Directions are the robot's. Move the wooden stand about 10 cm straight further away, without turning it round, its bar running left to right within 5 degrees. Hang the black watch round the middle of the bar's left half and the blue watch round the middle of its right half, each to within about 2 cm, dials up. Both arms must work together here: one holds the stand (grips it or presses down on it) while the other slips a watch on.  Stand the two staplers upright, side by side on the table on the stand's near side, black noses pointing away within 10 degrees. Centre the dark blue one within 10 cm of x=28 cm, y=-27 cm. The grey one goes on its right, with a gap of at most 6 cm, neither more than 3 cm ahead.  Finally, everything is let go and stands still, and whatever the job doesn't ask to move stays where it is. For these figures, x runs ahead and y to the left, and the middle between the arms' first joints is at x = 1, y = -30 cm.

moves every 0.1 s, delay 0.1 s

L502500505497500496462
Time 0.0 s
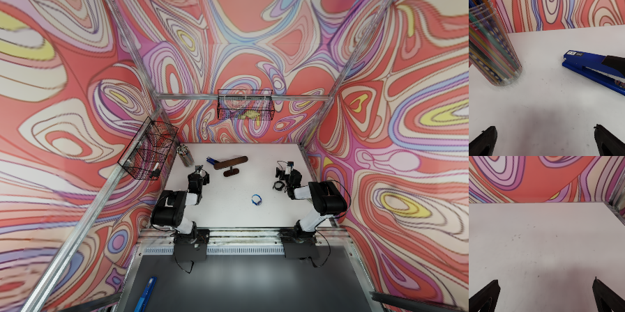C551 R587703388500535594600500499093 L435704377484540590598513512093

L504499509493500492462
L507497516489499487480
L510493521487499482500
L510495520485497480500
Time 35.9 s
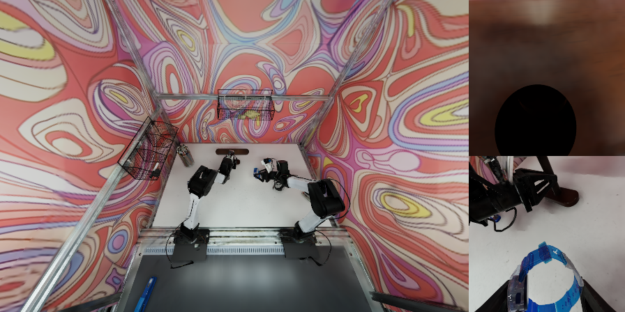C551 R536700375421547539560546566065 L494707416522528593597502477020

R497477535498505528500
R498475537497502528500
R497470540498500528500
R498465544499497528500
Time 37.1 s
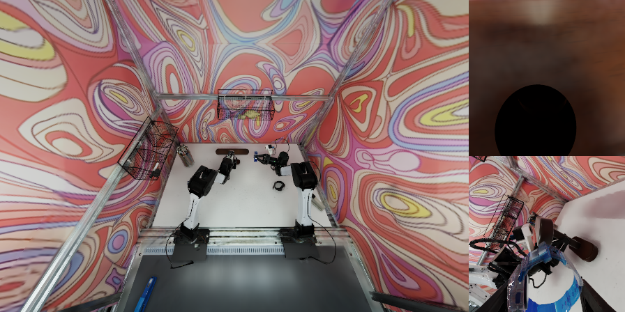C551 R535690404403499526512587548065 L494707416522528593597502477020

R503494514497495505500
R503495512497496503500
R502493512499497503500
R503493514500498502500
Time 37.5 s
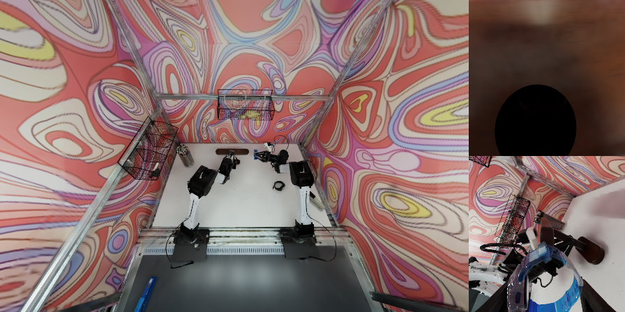C551 R535688408402495518504590544065 L494707416522528593597502477020

R503495514499499502500
R504497514498499502500
R504497513499499502500
R504498511
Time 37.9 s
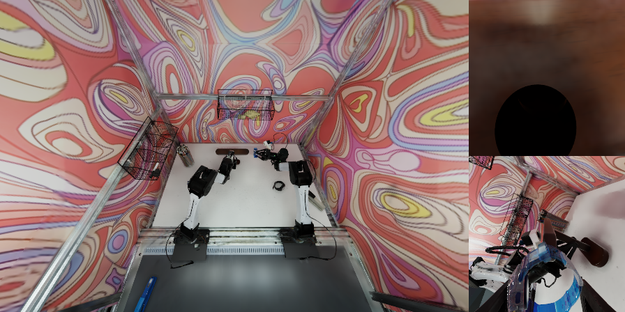C551 R535687410401494514501591542065 L494707416522528593597502477020

R503499508
R503499507502502501500
R503498508503503501500
R503498508503503501500
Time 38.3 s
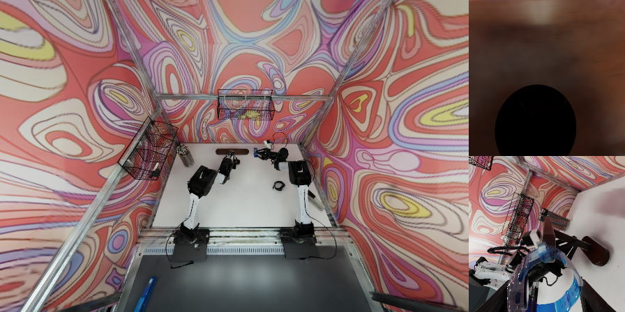C551 R535687411401494512500592540065 L494707416522528593597502477020

R503499507502503501500
R502500506502503501500
R501500505
R501499503
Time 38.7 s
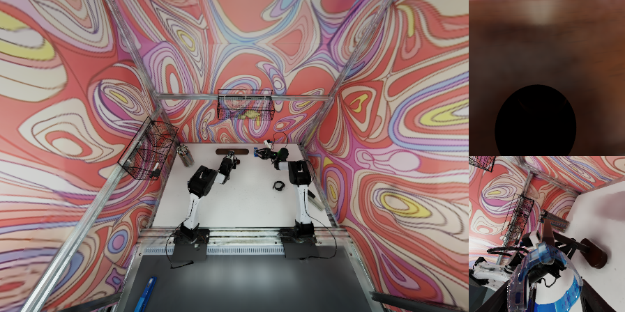C551 R536687412401494513500591542065 L494707416522528593597502477020

R500498502
hold
hold
hold
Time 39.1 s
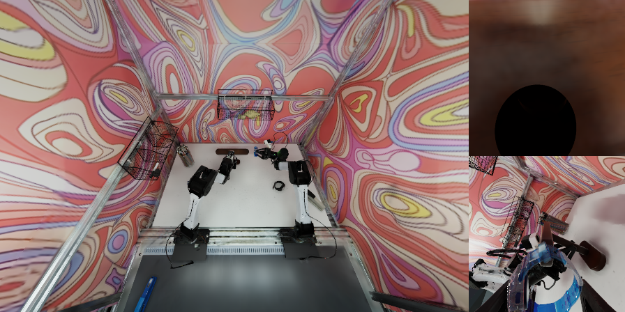C551 R536687413401493515500591542065 L494707416522528593597502477020

hold
R492499499
R484499498
R477499498
R471499497
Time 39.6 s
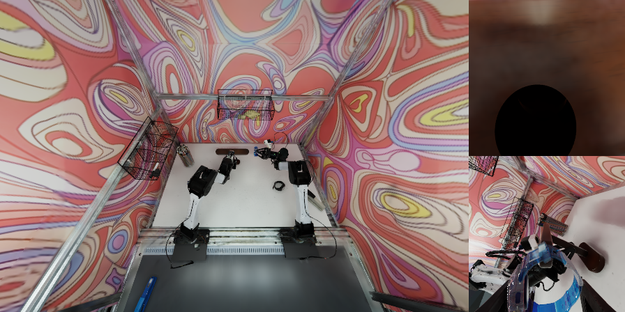C551 R535687413402493516500590543065 L494707416522528593597502477020

R467498497
R468497497
R471495499
R473494500
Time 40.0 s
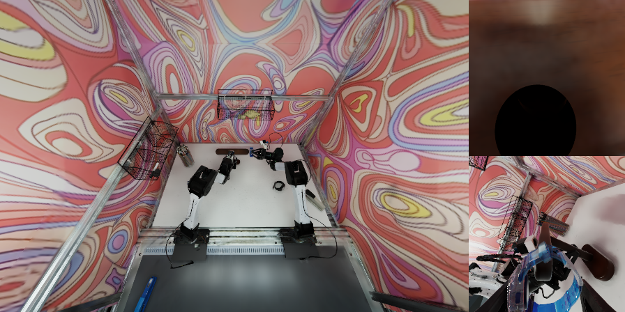C551 R526688413401493515500591543065 L494707416522528593597502477020

R471494500
R469494500
R476496499
R477498499
